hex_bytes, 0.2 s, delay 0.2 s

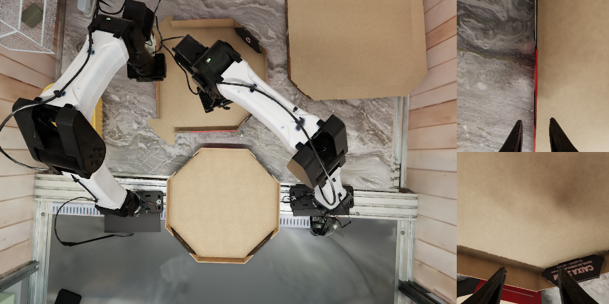R -24 656 164, 1 100 -1, 92 -1 38, 59. L -227 699 245, 0 100 -2, 100 0 5, 28. Camera 739, 0 100 2, 100 0 0

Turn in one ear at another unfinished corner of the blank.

8D08EE81180E8127FE5B77EF7F66DF80C80E70AB8A
